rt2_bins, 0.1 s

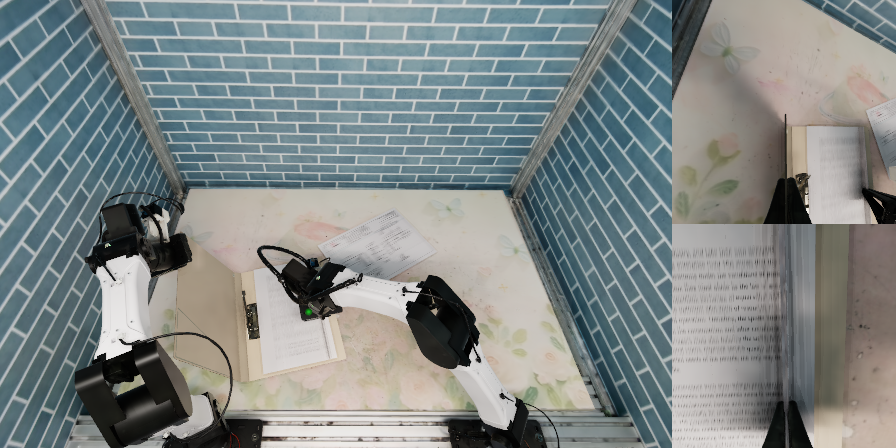R 297 88 19, 31 6 -95, 22 -98 1, 2. L 342 391 204, 61 -15 -78, 21 -91 35, 3. Camera -130 55 896, 63 -1 -78, 0 -100 1

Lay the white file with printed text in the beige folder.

0 128 128 128 128 128 128 255 128 128 128 128 128 128 255
